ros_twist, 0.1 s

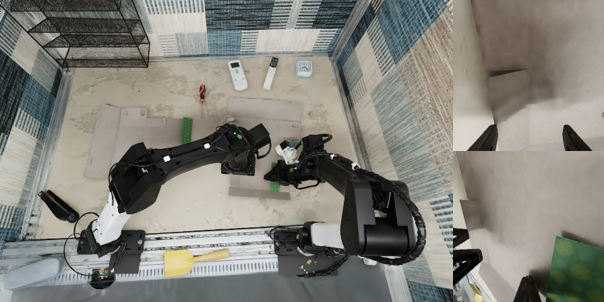R 211 -195 15, 7 68 -73, -8 -73 -68, 0. L 229 -98 31, -2 -13 -99, -9 -99 13, 59. Camera -11 -49 807, 37 0 -93, 1 -100 1

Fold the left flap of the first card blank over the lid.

right_twist: {linear: {x: 0.000, y: 0.000, z: 0.000}, angular: {x: 0.00, y: 0.00, z: 0.00}}
right_gripper: {position: 0.000}
left_twist: {linear: {x: 0.013, y: 0.092, z: -0.015}, angular: {x: 0.39, y: -0.01, z: 0.03}}
left_gripper: {position: 0.058}
